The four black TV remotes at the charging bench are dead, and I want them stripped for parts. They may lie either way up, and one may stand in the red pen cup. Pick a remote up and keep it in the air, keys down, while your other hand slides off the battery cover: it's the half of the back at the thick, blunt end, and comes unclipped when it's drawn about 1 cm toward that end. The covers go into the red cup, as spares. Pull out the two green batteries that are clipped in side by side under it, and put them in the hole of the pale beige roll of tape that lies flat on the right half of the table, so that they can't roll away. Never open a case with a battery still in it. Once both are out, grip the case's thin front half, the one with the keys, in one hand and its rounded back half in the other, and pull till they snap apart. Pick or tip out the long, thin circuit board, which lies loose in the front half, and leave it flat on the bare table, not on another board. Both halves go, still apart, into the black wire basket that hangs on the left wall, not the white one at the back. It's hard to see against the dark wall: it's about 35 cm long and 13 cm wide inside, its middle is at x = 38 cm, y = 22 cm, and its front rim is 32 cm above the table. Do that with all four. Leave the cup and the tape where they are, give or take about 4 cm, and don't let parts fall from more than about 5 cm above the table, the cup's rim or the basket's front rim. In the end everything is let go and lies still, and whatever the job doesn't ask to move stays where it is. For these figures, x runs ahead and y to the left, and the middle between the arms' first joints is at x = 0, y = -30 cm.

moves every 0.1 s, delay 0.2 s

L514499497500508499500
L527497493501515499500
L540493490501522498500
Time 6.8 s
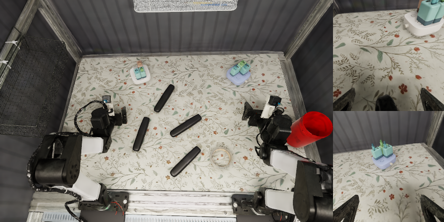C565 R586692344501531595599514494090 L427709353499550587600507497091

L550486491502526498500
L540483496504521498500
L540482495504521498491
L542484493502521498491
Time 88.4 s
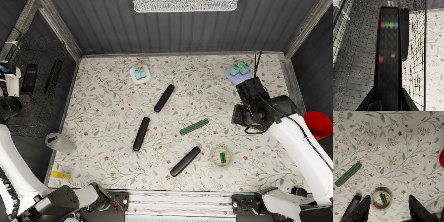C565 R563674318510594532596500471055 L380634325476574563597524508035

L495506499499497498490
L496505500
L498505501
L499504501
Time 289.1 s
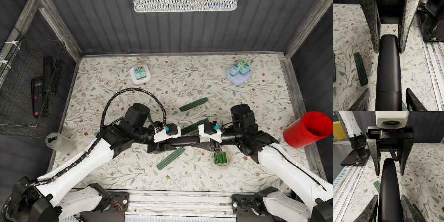C565 R514675299405530499499501600032 L500677300581559500499501400049

L499502499
L498501499499500493500
L497499499500501486500
L497497498500501480500
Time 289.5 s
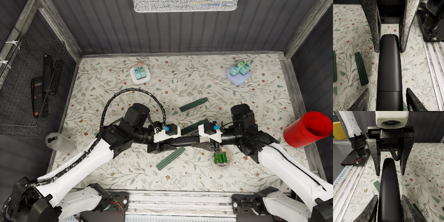C565 R514675299405530499499502600032 L499677300581559500500501400050

L499488501501502475500
L502482502503503472500
L502479502504504471500
L503478501504504477500
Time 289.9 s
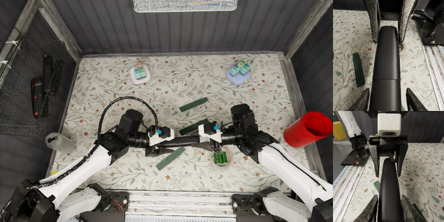C565 R514675299405530499499502600032 L497681299588548501502499400050

L504478502504504484500
L505480502504504490500
L502488501502503494500
L501494500500502496500
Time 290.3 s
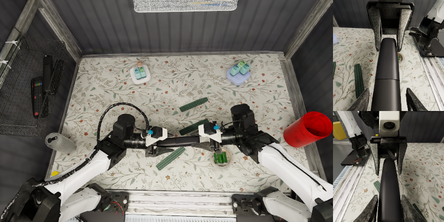C565 R514675299405530499499502600032 L497678299595530501501500400050

L500497500499502498500
hold
hold
hold
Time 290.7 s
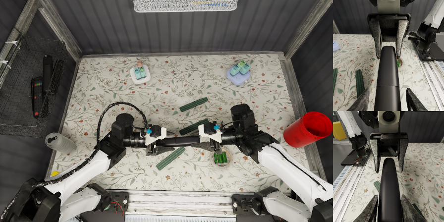C565 R514675299405530499499502600032 L498675299597526500500502400050

hold
hold
hold
L500500501500500500460
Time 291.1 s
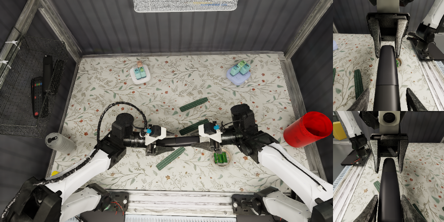C565 R514675299405530499499502600032 L498676299597526499499501400050

L500500501500500500460
L500499501500500500468
L500499501500500500468
L500499501500500500468
